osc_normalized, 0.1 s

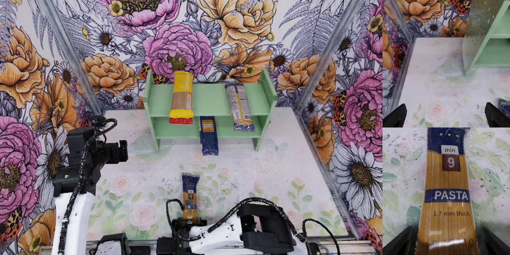R 125 62 15, 71 -2 -70, -2 -100 0, 82. L 288 325 306, 82 1 -57, 0 -100 -1, 94. Camera -138 57 894, 64 -1 -77, -2 -100 0

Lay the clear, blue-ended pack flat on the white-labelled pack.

[0.002, -0.002, 0.000, 0.000, 0.000, 0.000, -0.74, 0.000, 0.000, 0.000, 0.000, 0.000, 0.000, -0.99]
